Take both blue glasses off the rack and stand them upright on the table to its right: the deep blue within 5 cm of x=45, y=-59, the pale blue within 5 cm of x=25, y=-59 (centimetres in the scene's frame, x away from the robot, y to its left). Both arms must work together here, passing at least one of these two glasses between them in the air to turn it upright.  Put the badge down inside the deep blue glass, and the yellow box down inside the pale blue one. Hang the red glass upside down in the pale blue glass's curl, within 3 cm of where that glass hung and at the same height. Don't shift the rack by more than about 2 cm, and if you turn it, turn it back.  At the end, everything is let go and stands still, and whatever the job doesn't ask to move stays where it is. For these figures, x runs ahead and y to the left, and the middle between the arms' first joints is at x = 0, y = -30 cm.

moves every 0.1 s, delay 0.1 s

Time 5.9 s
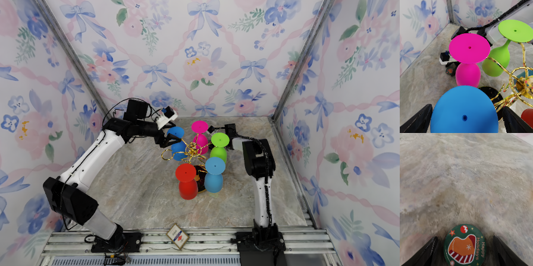C551 R512720407437564543557501582067 L474645366579554528535498406087

R501505500
R501505500
R501505499
R501505498
R501505498
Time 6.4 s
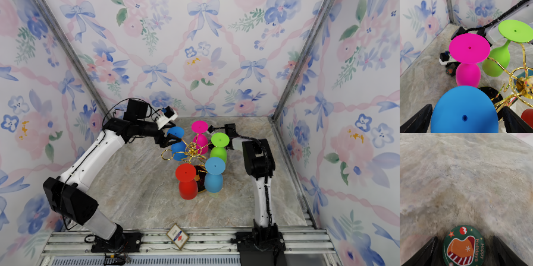C551 R512720408437564543557501582067 L474645366579554528535498406087

R501505498
R501505498
R501505498
R501505498
R501505498
R501504498498501499469 L500500500500500500474
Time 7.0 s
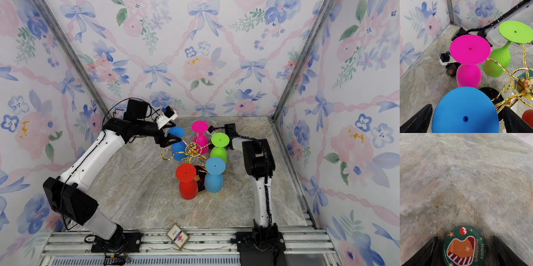C551 R512720408437564543557501582067 L474645366579554528535498406087

R501504498498501499469 L500500500500500500474
R501504497498500499484 L500500500500500500486
R501504497498500499489 L500501500500500500487
R501504497498500499489 L500501500500500500487
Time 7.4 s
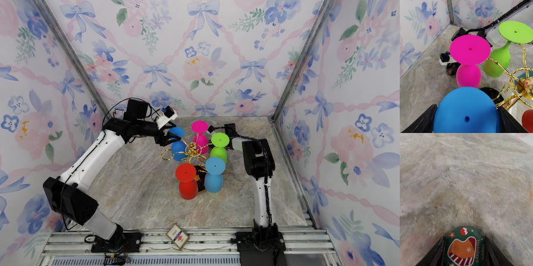C551 R512720408437564544558501582048 L474645366579554529535498406074

R501504497498500499489
R503497496 L501496498501500501490
R504490495 L502492496
R507483494 L503490492503500502490
